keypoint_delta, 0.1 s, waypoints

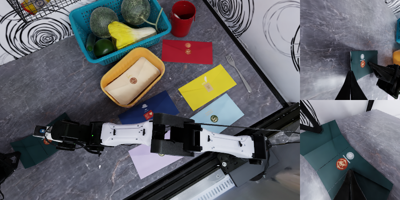R -352 727 85, -84 55 6, 7 0 100, 0. L -450 680 14, 4 81 59, 70 -45 56, 2. Camera 743, 0 96 30, 100 0 0

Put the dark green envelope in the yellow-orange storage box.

R501474503497495502498495502 L500498501491502499497498504
